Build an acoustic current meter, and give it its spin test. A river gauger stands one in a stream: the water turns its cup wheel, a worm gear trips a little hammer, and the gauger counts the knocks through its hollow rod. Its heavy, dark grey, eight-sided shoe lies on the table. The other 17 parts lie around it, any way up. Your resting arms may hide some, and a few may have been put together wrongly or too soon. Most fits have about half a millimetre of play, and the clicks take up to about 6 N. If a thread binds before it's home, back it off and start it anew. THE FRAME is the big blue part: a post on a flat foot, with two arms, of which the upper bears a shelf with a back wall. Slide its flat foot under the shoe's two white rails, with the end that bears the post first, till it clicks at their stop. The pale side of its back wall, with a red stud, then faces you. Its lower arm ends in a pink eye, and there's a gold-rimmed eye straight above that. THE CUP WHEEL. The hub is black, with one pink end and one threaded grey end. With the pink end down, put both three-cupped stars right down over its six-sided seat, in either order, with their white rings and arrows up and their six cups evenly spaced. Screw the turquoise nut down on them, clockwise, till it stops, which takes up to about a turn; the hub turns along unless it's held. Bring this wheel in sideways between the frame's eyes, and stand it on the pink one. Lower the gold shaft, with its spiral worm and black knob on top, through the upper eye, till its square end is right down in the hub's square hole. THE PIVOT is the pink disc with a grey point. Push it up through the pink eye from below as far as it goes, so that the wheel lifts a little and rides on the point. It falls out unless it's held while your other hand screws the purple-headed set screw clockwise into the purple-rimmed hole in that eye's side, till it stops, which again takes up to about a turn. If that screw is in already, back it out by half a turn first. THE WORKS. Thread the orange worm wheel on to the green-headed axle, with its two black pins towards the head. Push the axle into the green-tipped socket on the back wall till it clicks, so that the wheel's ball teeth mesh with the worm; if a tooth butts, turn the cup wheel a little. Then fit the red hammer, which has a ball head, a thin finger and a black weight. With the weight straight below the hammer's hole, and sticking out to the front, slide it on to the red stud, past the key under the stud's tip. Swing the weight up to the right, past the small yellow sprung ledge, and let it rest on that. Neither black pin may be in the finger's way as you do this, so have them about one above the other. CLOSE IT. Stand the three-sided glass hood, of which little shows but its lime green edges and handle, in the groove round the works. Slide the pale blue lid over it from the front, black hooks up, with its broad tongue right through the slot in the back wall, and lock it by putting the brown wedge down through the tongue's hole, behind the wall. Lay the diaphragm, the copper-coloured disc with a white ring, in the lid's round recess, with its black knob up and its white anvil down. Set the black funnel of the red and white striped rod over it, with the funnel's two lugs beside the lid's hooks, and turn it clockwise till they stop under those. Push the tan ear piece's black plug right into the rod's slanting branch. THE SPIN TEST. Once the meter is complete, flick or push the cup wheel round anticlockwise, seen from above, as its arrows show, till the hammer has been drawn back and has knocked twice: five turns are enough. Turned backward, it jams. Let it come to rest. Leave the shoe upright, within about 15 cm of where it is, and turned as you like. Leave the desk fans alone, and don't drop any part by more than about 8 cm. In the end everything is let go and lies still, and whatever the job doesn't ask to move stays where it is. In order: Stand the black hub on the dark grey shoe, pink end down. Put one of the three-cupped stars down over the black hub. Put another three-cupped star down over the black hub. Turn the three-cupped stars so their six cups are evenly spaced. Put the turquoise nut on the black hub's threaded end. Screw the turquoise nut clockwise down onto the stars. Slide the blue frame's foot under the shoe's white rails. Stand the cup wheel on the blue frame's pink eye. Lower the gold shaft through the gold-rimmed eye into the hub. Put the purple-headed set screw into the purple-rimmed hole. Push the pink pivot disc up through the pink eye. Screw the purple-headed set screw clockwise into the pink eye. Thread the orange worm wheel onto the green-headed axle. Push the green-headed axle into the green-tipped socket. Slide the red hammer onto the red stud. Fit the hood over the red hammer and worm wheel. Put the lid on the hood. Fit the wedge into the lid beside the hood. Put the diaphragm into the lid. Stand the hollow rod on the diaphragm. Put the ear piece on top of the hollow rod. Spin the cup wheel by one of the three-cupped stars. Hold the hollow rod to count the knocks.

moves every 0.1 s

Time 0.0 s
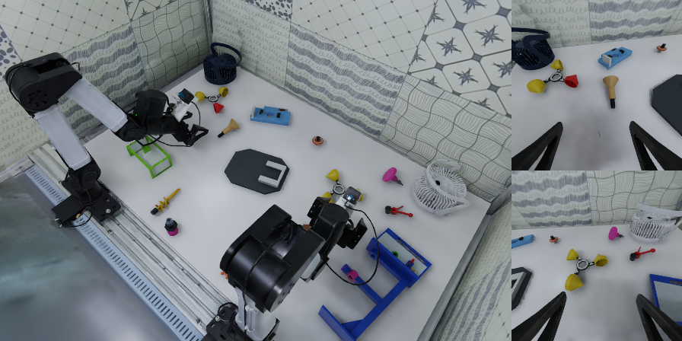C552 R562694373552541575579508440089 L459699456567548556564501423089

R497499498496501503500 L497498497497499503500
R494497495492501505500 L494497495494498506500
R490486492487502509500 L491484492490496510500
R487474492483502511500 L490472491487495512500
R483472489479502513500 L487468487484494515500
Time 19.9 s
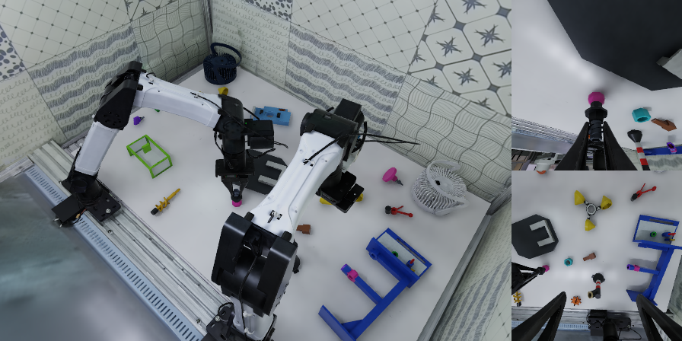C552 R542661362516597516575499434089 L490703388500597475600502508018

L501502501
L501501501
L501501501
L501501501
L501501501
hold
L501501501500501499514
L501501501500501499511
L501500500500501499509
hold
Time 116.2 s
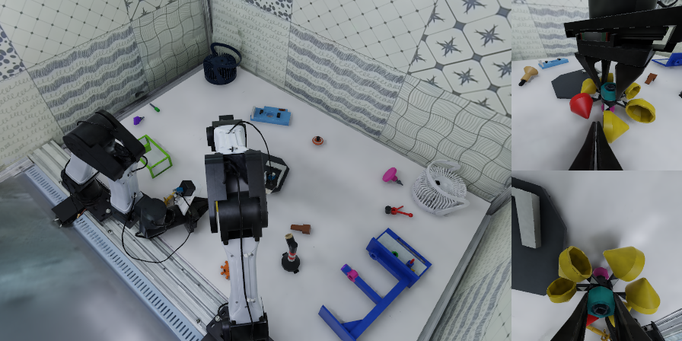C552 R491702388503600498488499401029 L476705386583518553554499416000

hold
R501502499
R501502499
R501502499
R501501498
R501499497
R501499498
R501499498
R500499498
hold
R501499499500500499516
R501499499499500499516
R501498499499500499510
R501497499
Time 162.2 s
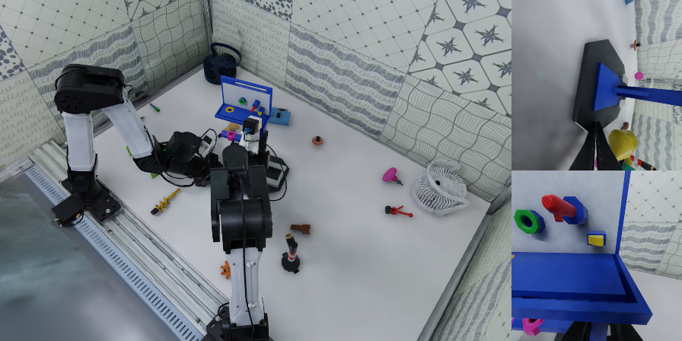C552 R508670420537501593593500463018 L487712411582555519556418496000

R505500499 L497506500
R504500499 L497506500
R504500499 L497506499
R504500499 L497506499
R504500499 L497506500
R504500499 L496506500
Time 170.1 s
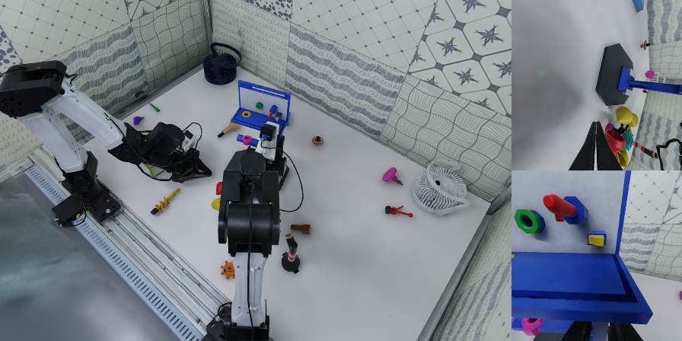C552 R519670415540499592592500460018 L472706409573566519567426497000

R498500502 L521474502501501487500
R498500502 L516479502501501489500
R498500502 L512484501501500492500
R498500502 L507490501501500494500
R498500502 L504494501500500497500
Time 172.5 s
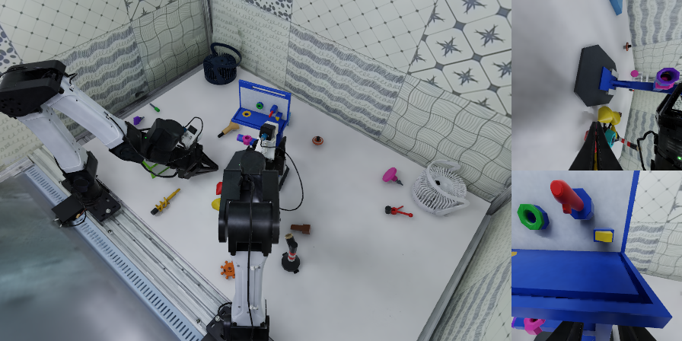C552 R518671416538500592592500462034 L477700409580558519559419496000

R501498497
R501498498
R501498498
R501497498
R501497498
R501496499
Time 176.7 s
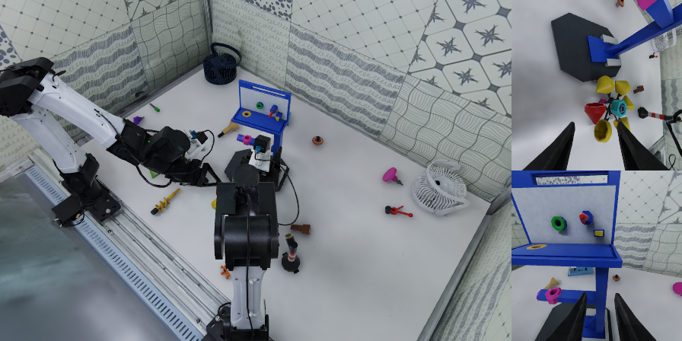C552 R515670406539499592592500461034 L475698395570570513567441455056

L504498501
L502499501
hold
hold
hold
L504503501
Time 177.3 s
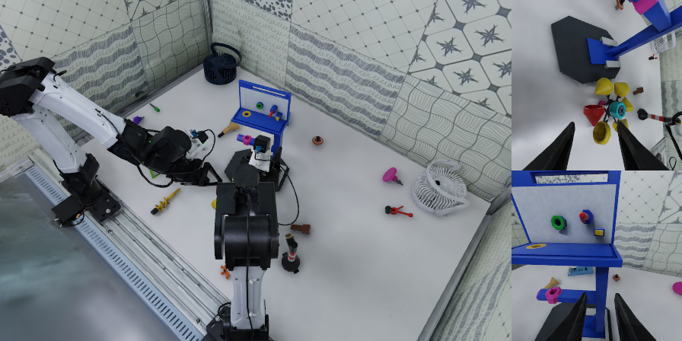C552 R515670406539500592592500461034 L476698395570570514568442455056

L507506502500500498500
L510511502
L510512503
L509512502
L507508502
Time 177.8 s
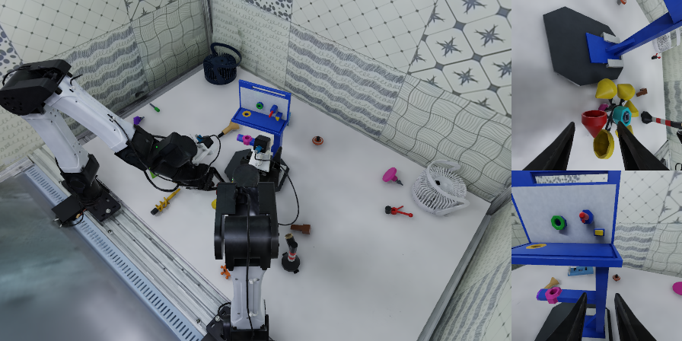C552 R515670406539500592592500461034 L479703395570570514567441455056

L506506502
L506505503
L506506503
L506506504
L505505503500501500500
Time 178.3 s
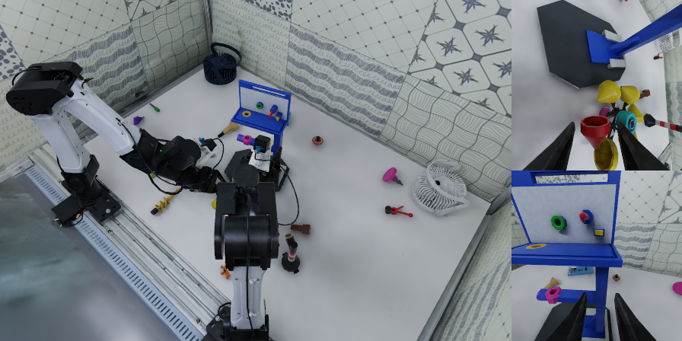C552 R515670406539500592592500461034 L481705395570570515567441455056

L504504503
L502503502
L501502502
hold
hold
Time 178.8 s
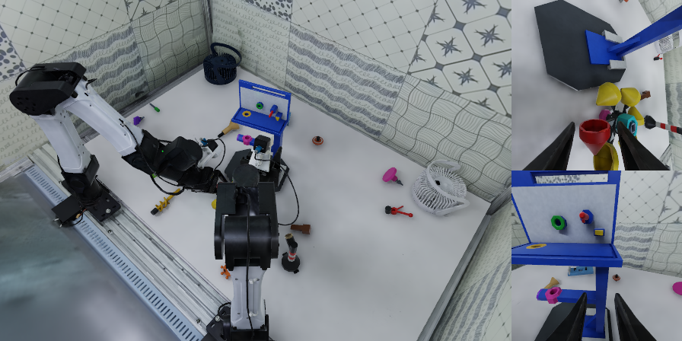C552 R515670406539500592592500461034 L482706395571569515567441456056

L500502501
L500502501
hold
hold
L499501500500501501460
L499501500500500501460
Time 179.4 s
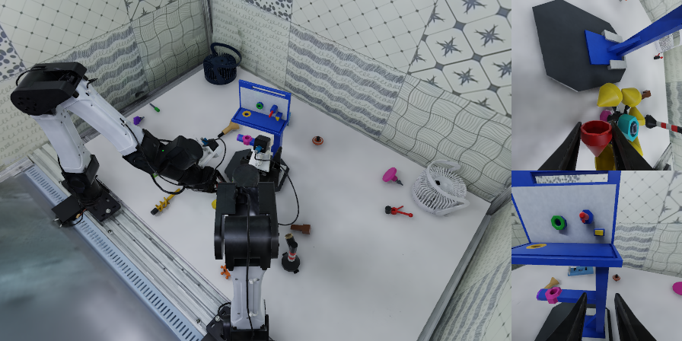C552 R515670406539500592592500461034 L482706395571569514567441455037

L499501500500500501463
L499500500500500501464
L499500500500500501464
hold
hold
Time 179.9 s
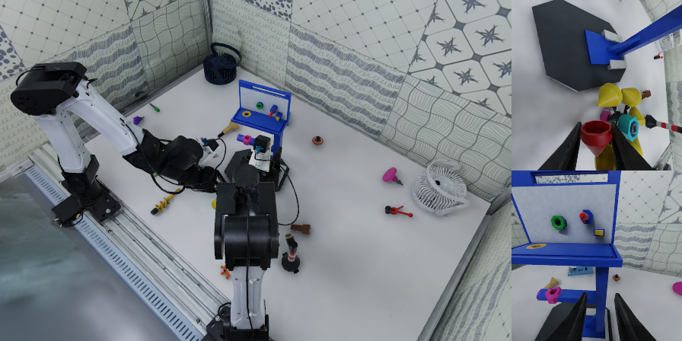C552 R515670406539500592592500461034 L482706395571570514567441455038

hold
hold
R500506492495499499500 L497499500500500502490
R499513484490497499500 L495497500
R496515470486496499500 L492490501500500503490
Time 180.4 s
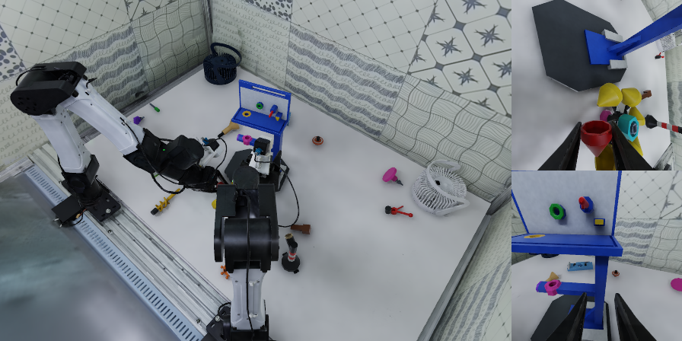C552 R514673404538505592593498462034 L482706395569571514568442454038

R494510461485495499500 L490483502500501503490
R493506463487495499500 L492480502
R485509469487497499500 L488474511
R476516473485498498500 L483470518499502497490
R478518477486500498500 L484471519499502496490
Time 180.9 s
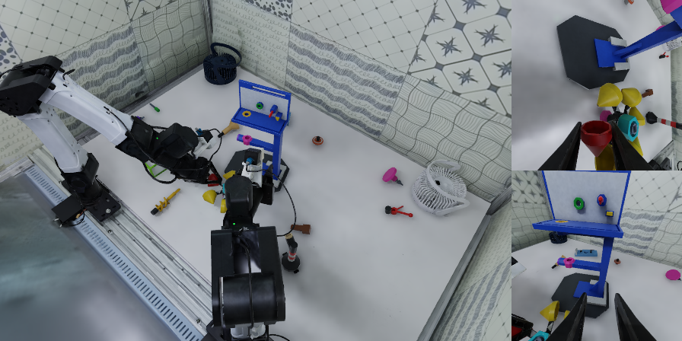C552 R507673392531517594595493470034 L476700400566574514570445455038

R478515482489502498500 L480476519500502497490
R477512487492504498500 L475483518499503499490
R472510490493503498500 L472486519499504500490
R479503493497503499500 L472481523499503499490
R486497497499504500500 L474478522499503497490
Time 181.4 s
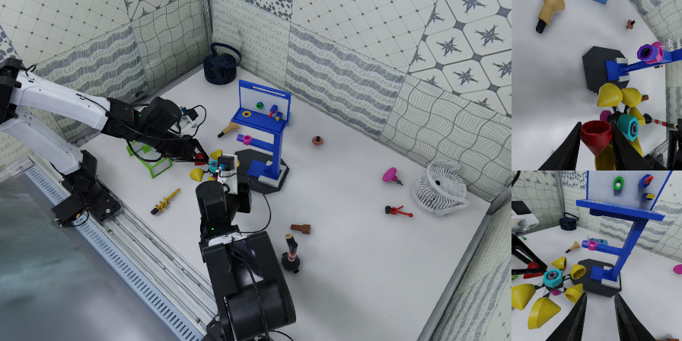C552 R493678387527526593596486475034 L466692412566573515571445456038

R490494500501503500500 L476478520499504497490
R495494501501503501500 L476477519499504497490
R501494501501504501500 L477477519499505497490
R504495501501504501500 L479473519500505496490
R503494501502503501500 L481469521501505494490
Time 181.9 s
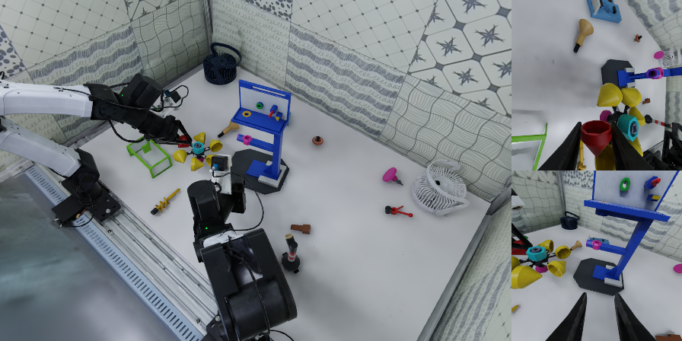C552 R491678387528526592596485475034 L453686424564575516574446460037

R503494501502503501500 L482468521501506494490
R503494501502503501500 L483470520501506494490
R502494502502502501500 L496472514501503495490
R501495501 L509474508501500496490
R501498500 L527477495501501495490
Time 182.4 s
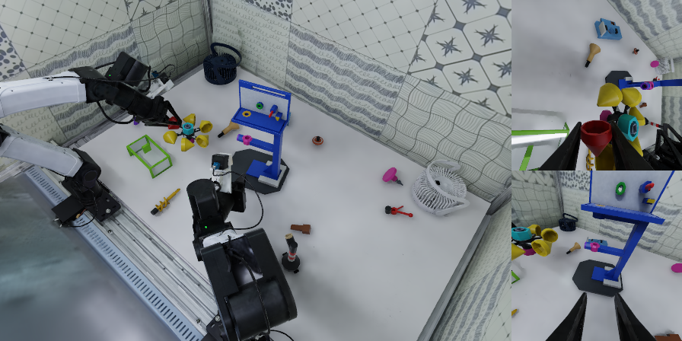C552 R491677388530525592595486473034 L448678433565574518574445461037

L538479489502500494490
L544480485503498492490
L535480495503496492490
L537477498504494491490
L541475496503493490490
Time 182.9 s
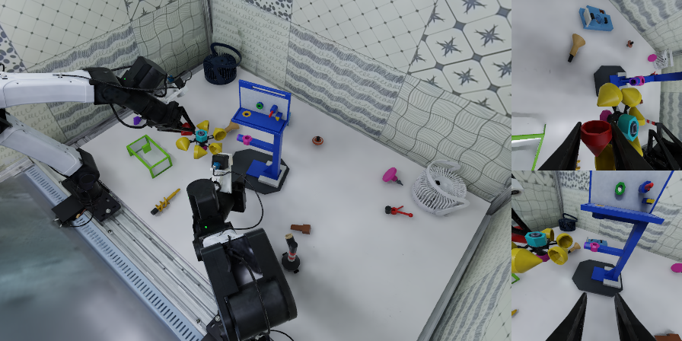C552 R491677388530525592595486473034 L459678425564575516573446458037

L548475488503495490490
L550476484502496490490
L547476488502495490490
L542476491502495490490
L537476494502495490490
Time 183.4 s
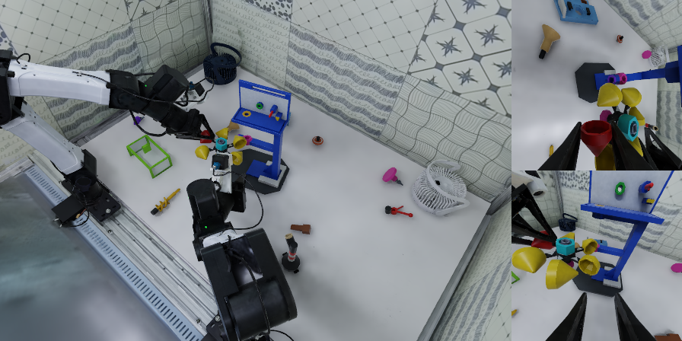C552 R491677388530525592595486473034 L473676417564575515573447457037

L533477498502496490490
L531478502502497490490
L528479503502497490490
L526479503501498491490
L524479501501499491490
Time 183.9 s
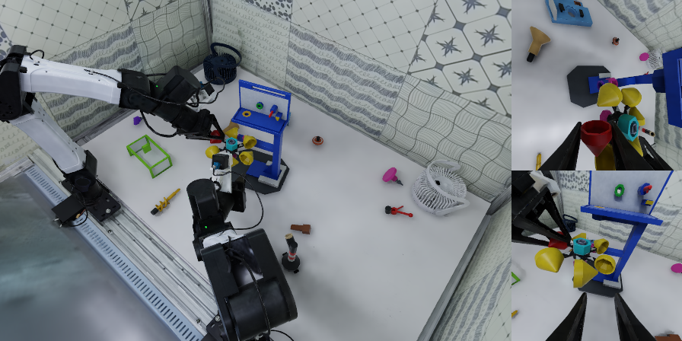C552 R491676388530525592595487473034 L479675416564575516573447458037

L521480504501499491490
L520481506501499490490
L521482509501500490490
L521482509501500490490
L521482508502500490490
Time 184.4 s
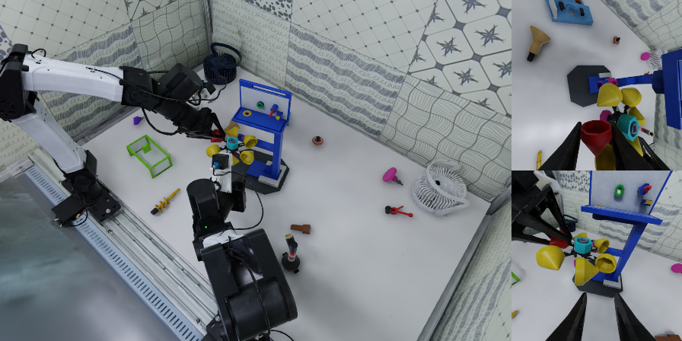C552 R491676388530525592595487473034 L479675416563577515574447458037

L521482507502500489490
L521483507502500489490
L521483507503499489490
L521482507503499489490
L521483507503499489490
L521483507503499489490
L521483507503499489490
L521483507503499489490
L521483507503499489490
L521483507503499489490
L521483507503499489490
L521483507503499489490
L500500500500500500490
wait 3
L499498500
L497497499499500501490
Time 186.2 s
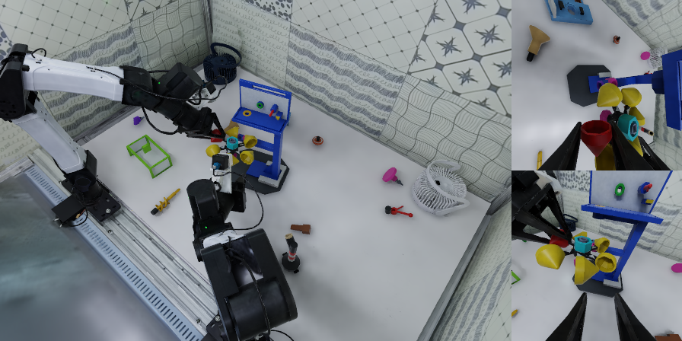C552 R491677388530525592595487473034 L479675416563577514574447458037

L501490498500500499490
L506483498500499496490
L514480498500500491490
L517481500501499488490
L518485499501500487490
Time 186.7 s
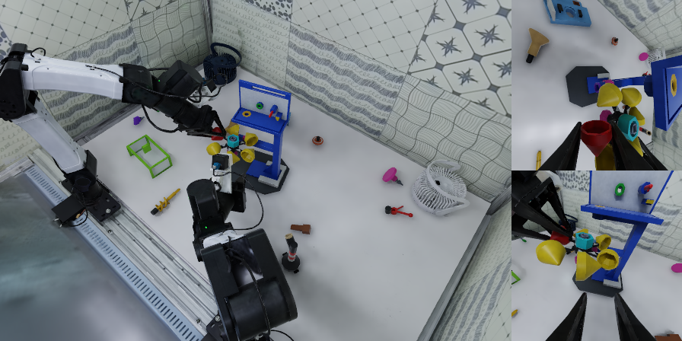C552 R491677387530525592595487473034 L481673417564575515573446458037

L516488501501499489490
L513493503500500491490
L510496504500499494490
L509498505500499495490
L508496505500499495490
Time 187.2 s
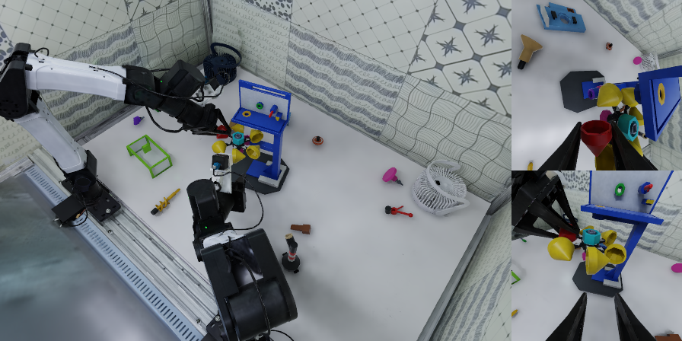C552 R491677387530525592595487473034 L484673418567573516571444458037

L507493507500499495490
L507491505500500494490
L507490502500500494490
L507490500500501494490
L507490499500501494490
L507490499500501494490
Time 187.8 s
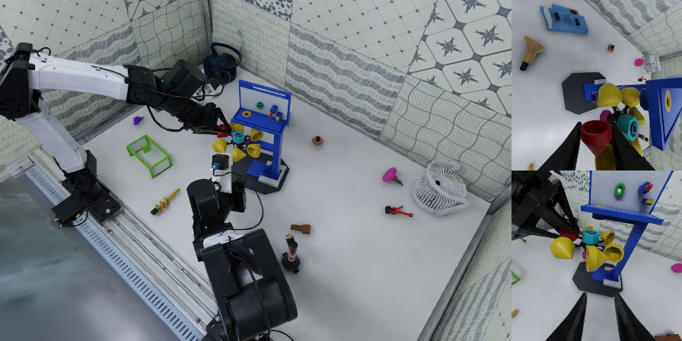C552 R491677387530525592595487473034 L484673420567573516571443459037

L507490499500501494490
L506491499500501495490
L503493500500500497490
L501495500
L500497500
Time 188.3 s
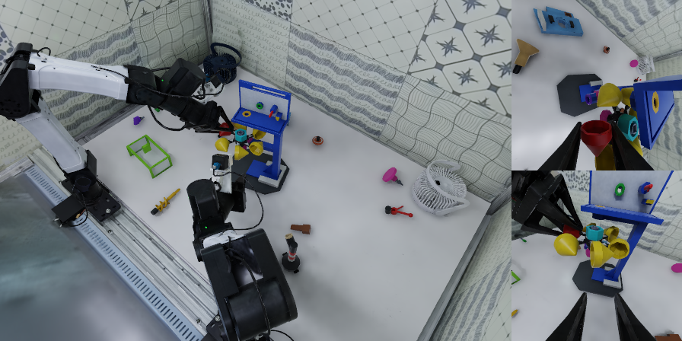C552 R491677387530525592595487473034 L485671419570570516569441458037

L500497500
L500497500
L500497500
L500497500
L500497500
L500497500
L500497500
L500497500
L499498501
L500497502501500499490
L501498503
L502498505
L503498508501501499490
L504498509
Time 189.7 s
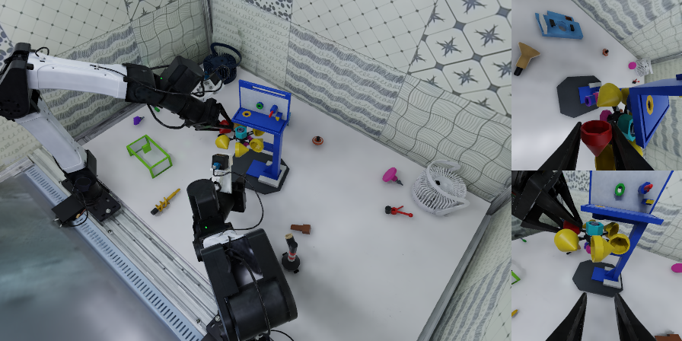C552 R491677387530525592595487473034 L485670421570569517569440459037

L505501508
L505503505
L505505503
L505505502
L505505501
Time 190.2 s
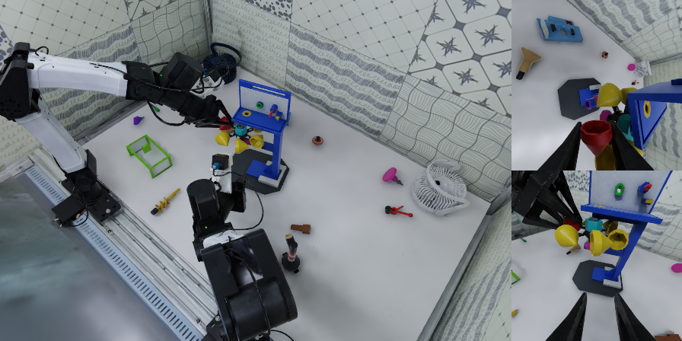C552 R491677387530525592595487473034 L485669423571568517568440459037

L505505501
L505505501
L505505501
L504505501
L502504500
L500503500
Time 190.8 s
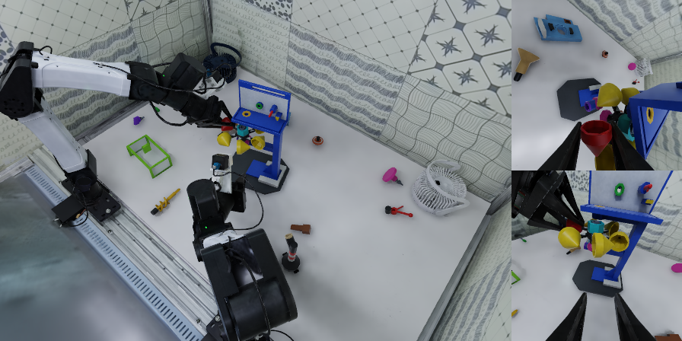C552 R491677387530525592595487473034 L487670423571569516568440457037

hold
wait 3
L499503500
L498503501
L498503501
L498504500
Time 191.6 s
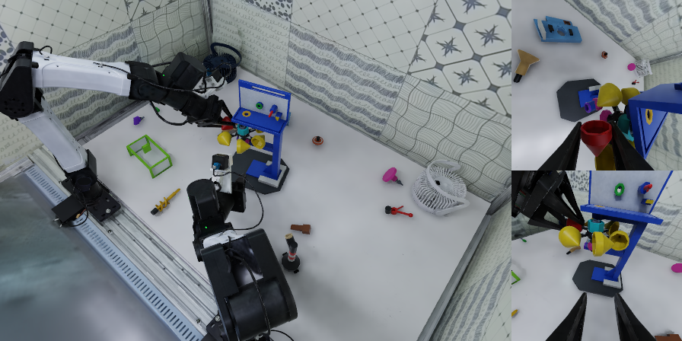C552 R491677387530525592595487473034 L487670423571568516567440457037

L499504499
L499504499
L499504499
L499504499
L499504499
L499503499
L499502499
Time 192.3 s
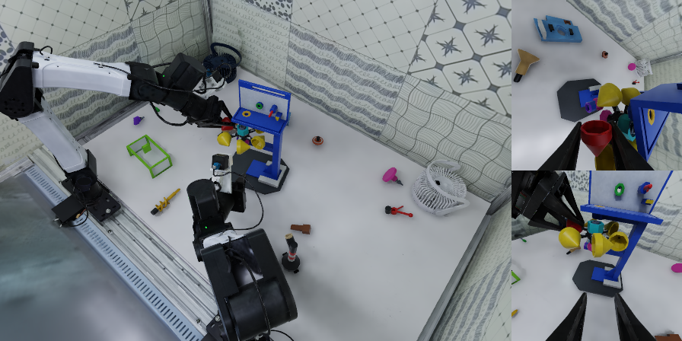C552 R491677387530525592595487473034 L487670423571568516567440457037

hold
L499502499
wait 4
L501499501
L502498502
L503498504
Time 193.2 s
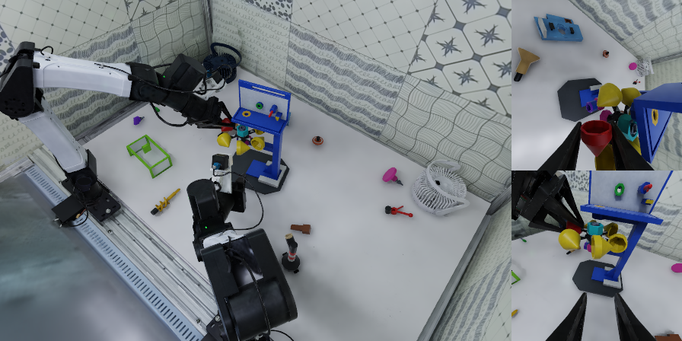C552 R491677387530525592595487473034 L487671423571569516568440457037

L503497506
L504494508
L504492510
L504492510
L503493509
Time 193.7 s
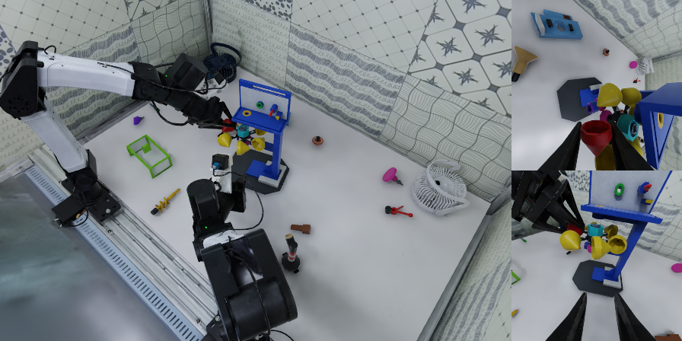C552 R491677387530525592595487473034 L487672424571570513567440457037

L503493508503498499490
L503493508503498499490
L503493508503498499490
L503493508503498499490
L502493508503498499490
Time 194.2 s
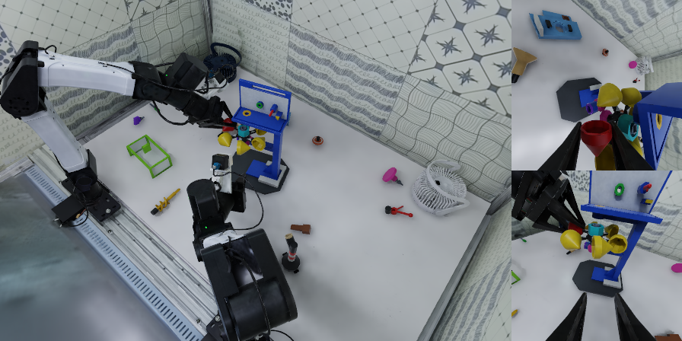C552 R491677387530525592595487473034 L488672424571569513567440457037

L501494507502497499490
L500496506
L500498501
L501499498
L501499497
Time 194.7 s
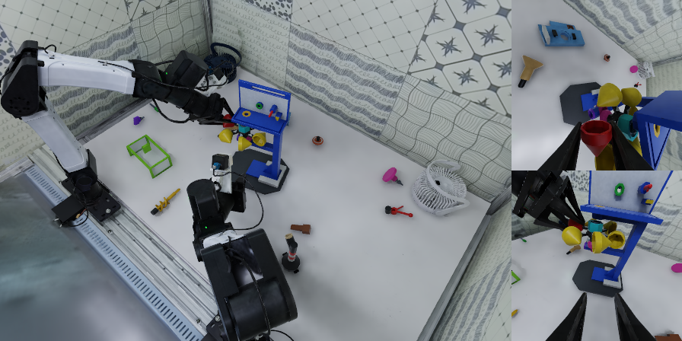C552 R491677387530525592595487473034 L487671427570569517568441457037

L501499497
L501499497
L501499497
L501499498
hold
L501499500
L502499501
L504499503
L505499505500502499490
L505500507
L504500507
L503500505
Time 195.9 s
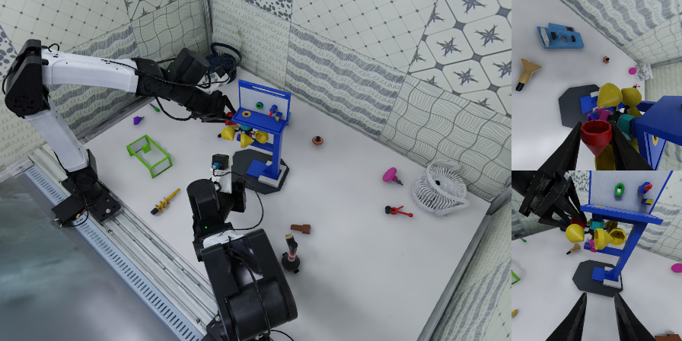C552 R491677387530525592595487473034 L489670429571568517568440458037

L502501502501501501490
hold
hold
hold
hold
hold
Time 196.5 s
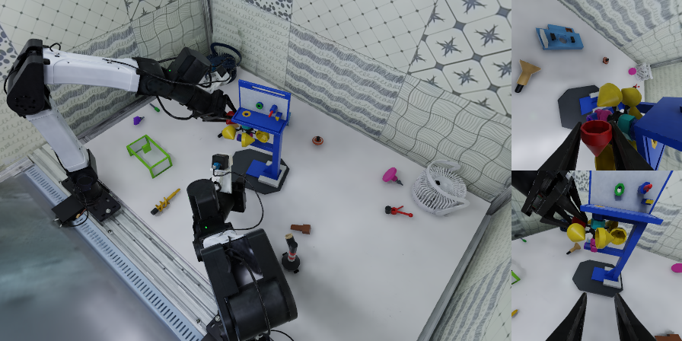C552 R491677387530525592595487473034 L489670429571568517568440458037

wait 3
L499502500
L498504500
L498506500
L498508500
L498507500
L499507499
L499506499
L499506499
L498506500
L498505500
L499505500
L499505499
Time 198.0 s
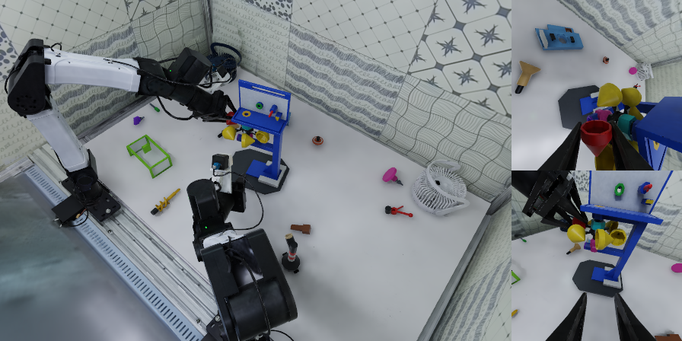C552 R491677387530525592595487473034 L490671429571568517568440457037

L499505499
L498505500
L499503500
L498503499
L498503499
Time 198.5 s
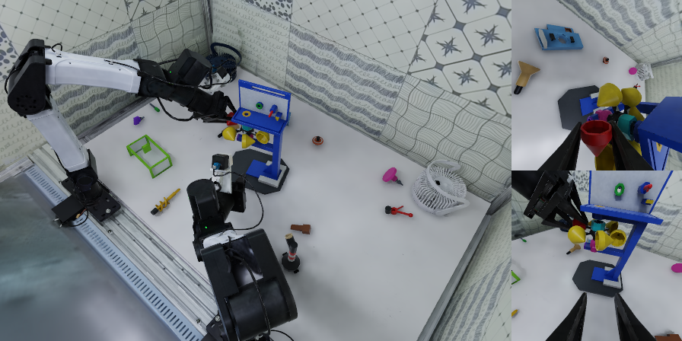C552 R491677387530525592595487473034 L490671429572568517567440457037

L498502499
L498503499
L498503499
L498503499
L498502499
L498502499
L498502499
L498502499499500501514
L498502499499500501514
L498502500499500501513
L498501500
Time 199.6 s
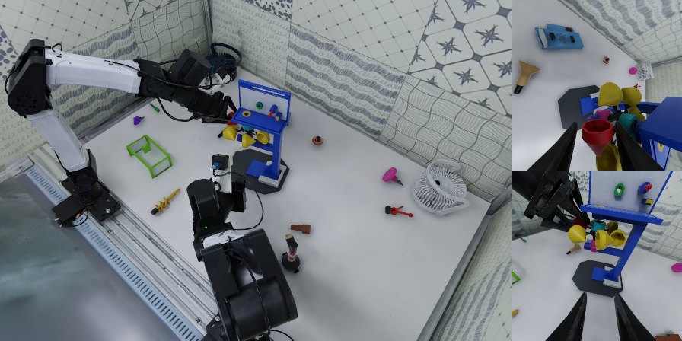C552 R491677387530525592595487473034 L490672429571568517567440457050

L499501500
hold
hold
hold
hold
hold
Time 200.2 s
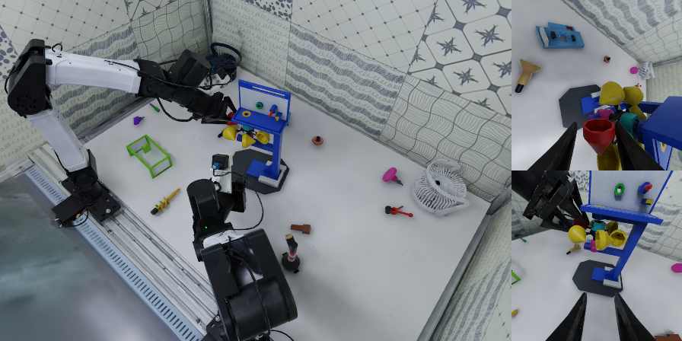C552 R491677387530525592595487473034 L489672429571569517568440457050

hold
L496498499
L493496498500501501500
L486491496499501502500
L480485494
L471472492
L465463491
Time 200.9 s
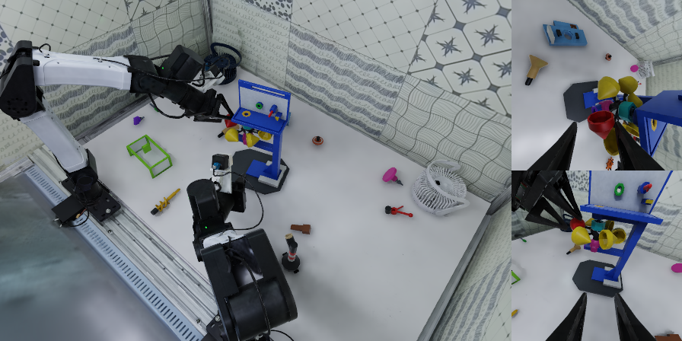C552 R491677387530525592595487473034 L483668428570570515569440459050

L457458489
L453455488
L454456487503504502482
L457460486505506502482
L470480483509512505491
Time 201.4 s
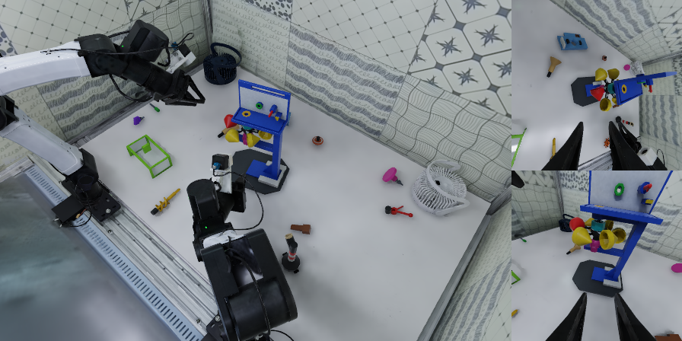C552 R491677387530525592595487473034 L467651424571568517567441456033

L480498482513516507500
L490510481515520508500
L495513481517522507500
L496515480518523507500
L497513481519523506500
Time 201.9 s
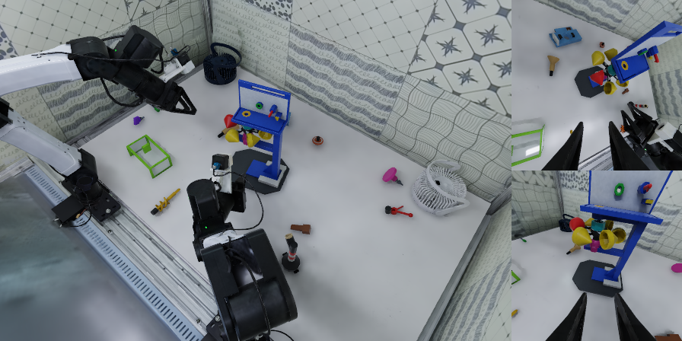C552 R491677387530525592595487473034 L463654418568572511559454433033

L497512482519523505500
L496511484519522504500
L496511485519522504500
L496511485520523503500
L496511485519523503500
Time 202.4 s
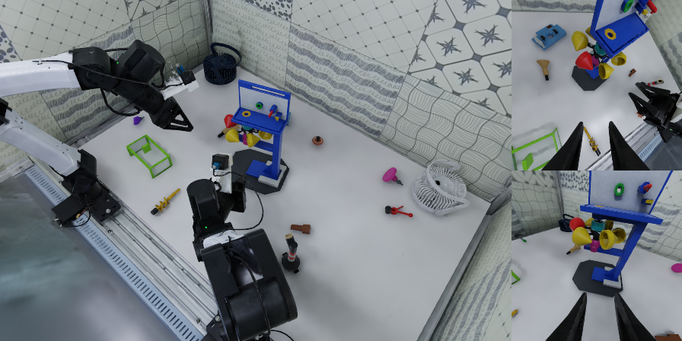C552 R491677387530525592595487473034 L462660411565575506540472413033

L496511486519523503500
L496510486519523502500
L496511486519523502500
L495511486519524502500
L496510487518524501500
